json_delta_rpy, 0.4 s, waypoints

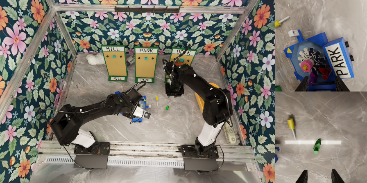R 296 -152 129, -1 0 -100, 0 -100 0, 35. L 204 64 97, 25 -30 -92, -86 36 -35, 36. Camera -187 37 990, 51 2 -86, 3 -100 0

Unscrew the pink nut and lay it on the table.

{"right": {"position": {"x": -4.0, "y": -5.0, "z": 4.5}, "rotation": {"roll": -0.8, "pitch": 0.2, "yaw": -0.6}}, "left": {"position": {"x": 23.7, "y": -5.4, "z": 2.8}, "rotation": {"roll": 8.6, "pitch": 5.9, "yaw": -19.9}}}
